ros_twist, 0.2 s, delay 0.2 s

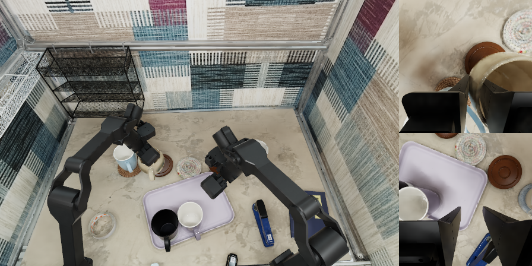R 283 -135 151, 20 22 -95, 66 -75 -4, 34. L 451 149 97, 25 -19 -95, -74 -67 -6, 9. Camera -101 -60 883, 63 -1 -78, -4 -100 -2

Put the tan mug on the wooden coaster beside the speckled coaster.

right_twist: {linear: {x: -0.100, y: 0.123, z: -0.076}, angular: {x: 0.01, y: -0.01, z: 0.36}}
right_gripper: {position: 0.034}
left_twist: {linear: {x: 0.001, y: 0.003, z: 0.000}, angular: {x: 0.00, y: 0.00, z: 0.00}}
left_gripper: {position: 0.000}
